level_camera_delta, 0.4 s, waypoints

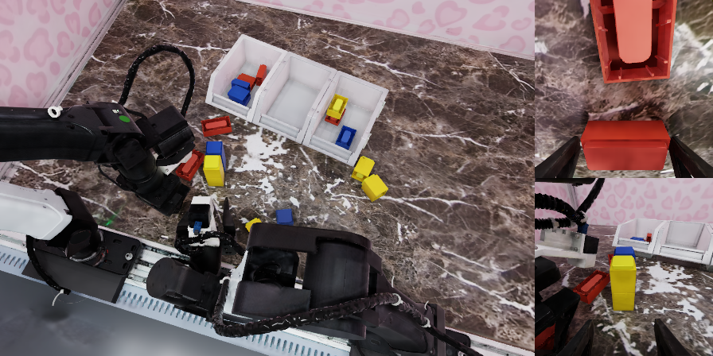R -104 658 261, 1 13 99, 100 0 -1, 54. L -213 695 288, 0 100 -1, 86 -1 -51, 79. Camera 714, 0 90 43, 100 -1 0

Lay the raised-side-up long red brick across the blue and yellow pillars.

R500500500500500500501 L502502501501499500501
